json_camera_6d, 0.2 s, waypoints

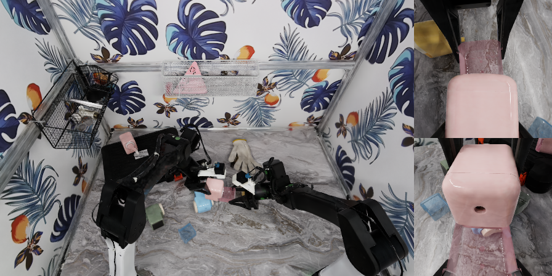R 97 215 825, -88 24 42, 15 -70 70, 54. L 8 174 808, 58 65 49, -22 71 -67, 54. Camera 872, 0 -67 -74
{"right": {"position": [0.097, 0.215, 0.825], "rotation": [-0.457, -0.677, -0.576, 0.147, -0.697, 0.702], "gripper": 0.054}, "left": {"position": [0.008, 0.174, 0.808], "rotation": [0.785, -0.276, -0.555, -0.225, 0.707, -0.670], "gripper": 0.054}}

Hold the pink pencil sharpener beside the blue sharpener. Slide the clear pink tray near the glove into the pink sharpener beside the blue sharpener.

{"right": {"position": [0.093, 0.207, 0.823], "rotation": [-0.443, -0.668, -0.598, 0.156, -0.714, 0.683], "gripper": 0.013}, "left": {"position": [0.010, 0.175, 0.806], "rotation": [0.779, -0.285, -0.559, -0.225, 0.705, -0.672], "gripper": 0.013}}
